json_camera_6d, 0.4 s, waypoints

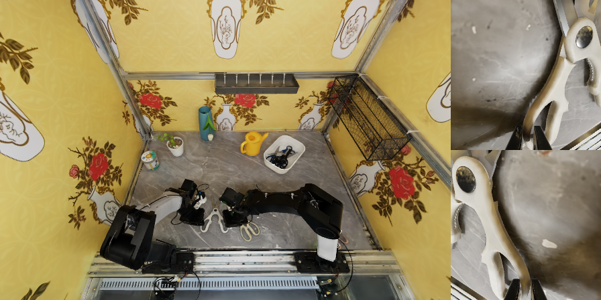R 14 338 847, -34 67 66, 91 6 42, 9. L -111 333 850, 38 67 63, 88 -6 -47, 9. Camera 888, -1 -63 -77
{"right": {"position": [0.014, 0.338, 0.847], "rotation": [-0.244, -0.739, 0.628, 0.907, 0.056, 0.418], "gripper": 0.009}, "left": {"position": [-0.111, 0.333, 0.850], "rotation": [0.282, -0.737, 0.615, 0.879, -0.059, -0.473], "gripper": 0.009}}

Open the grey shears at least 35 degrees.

{"right": {"position": [0.026, 0.329, 0.852], "rotation": [-0.429, -0.686, 0.587, 0.847, -0.079, 0.526], "gripper": 0.000}, "left": {"position": [-0.121, 0.321, 0.855], "rotation": [0.449, -0.685, 0.574, 0.814, 0.050, -0.579], "gripper": 0.000}}
